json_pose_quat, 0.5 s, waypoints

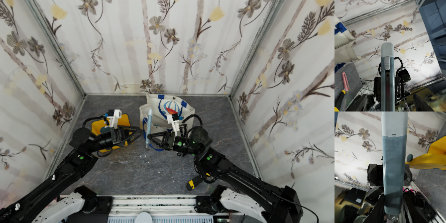R 181 5 348, 23 97 5, 36 -4 -93, 27. L 199 57 361, 25 -96 13, -36 3 93, 73. Camera -125 -43 891, 63 -2 -78, -1 -100 2
{"right": {"position": [0.181, 0.005, 0.348], "rotation": [0.691, -0.689, -0.046, -0.214], "gripper": 0.027}, "left": {"position": [0.199, 0.057, 0.361], "rotation": [0.716, 0.660, -0.030, 0.224], "gripper": 0.073}}

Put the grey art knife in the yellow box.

{"right": {"position": [0.179, 0.004, 0.349], "rotation": [0.692, -0.687, -0.048, -0.216], "gripper": 0.000}, "left": {"position": [0.213, 0.019, 0.371], "rotation": [0.714, 0.660, -0.026, 0.232], "gripper": 0.074}}
